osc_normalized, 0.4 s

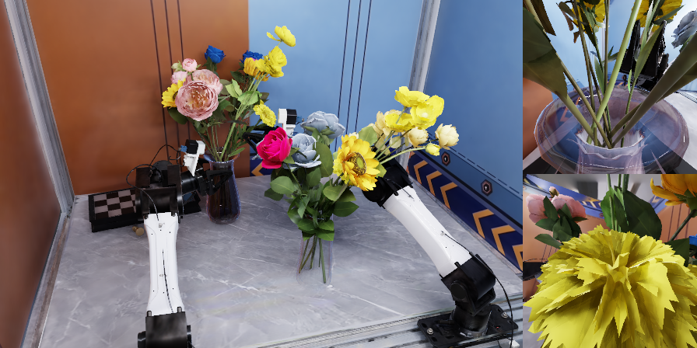R 510 54 279, 10 88 47, 96 -21 19, 27. L 546 120 160, 22 -96 14, -97 -22 2, 69. Camera -512 271 721, 85 -21 -48, -24 -97 0

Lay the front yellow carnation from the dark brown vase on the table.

[-0.003, 0.004, 0.010, 0.003, -0.005, 0.004, 0.45, 0.000, -0.001, 0.001, 0.000, 0.000, 0.000, -0.16]
